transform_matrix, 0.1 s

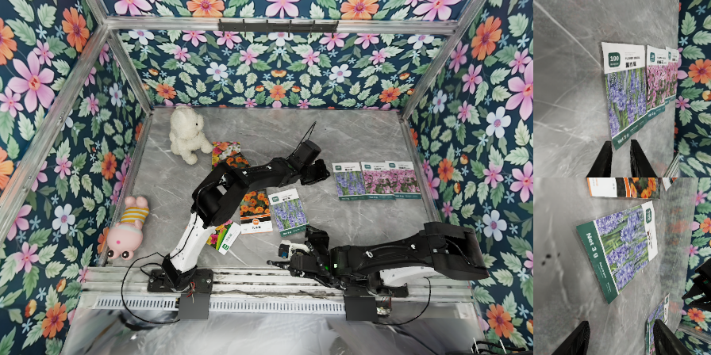R 137 -98 70, 76 17 -63, 64 -4 77, 56. L 359 -172 82, 28 -71 -64, -5 -68 73, 17. Camera -150 37 948, 50 0 -87, 2 -100 0
right matrix: -0.107 0.643 0.758 0.137 0.985 -0.037 0.170 -0.098 0.137 0.765 -0.629 0.070; gripper: 0.056
left matrix: 0.959 -0.049 0.278 0.359 0.172 -0.679 -0.714 -0.172 0.223 0.733 -0.643 0.082; gripper: 0.017

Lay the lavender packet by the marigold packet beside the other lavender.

right matrix: -0.230 0.520 0.822 0.140 0.972 0.077 0.223 -0.087 0.053 0.851 -0.523 0.066
left matrix: 0.953 -0.118 0.279 0.335 0.035 -0.871 -0.490 -0.082 0.301 0.476 -0.826 0.062; gripper: 0.011
